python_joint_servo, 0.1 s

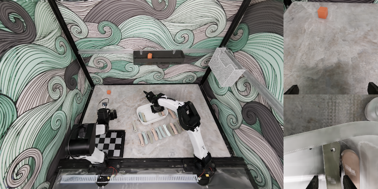R joints 35 131 102 -55 18 24, 409 -81 22, 26 -19 -95, 14 -96 23, 34. L joints 4 89 24 34 -3 -3, 379 332 63, 85 9 -52, 11 -99 1, 93. Camera -125 58 876, 64 0 -76, -1 -100 -1
right.servo_j([0.607, 2.293, 1.787, -0.959, 0.312, 0.418])
right.gripper.move(0.034)
left.servo_j([0.065, 1.559, 0.419, 0.588, -0.047, -0.047])
left.gripper.move(0.093)

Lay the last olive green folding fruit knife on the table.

right.servo_j([0.597, 2.295, 1.758, -0.932, 0.316, 0.416])
right.gripper.move(0.033)
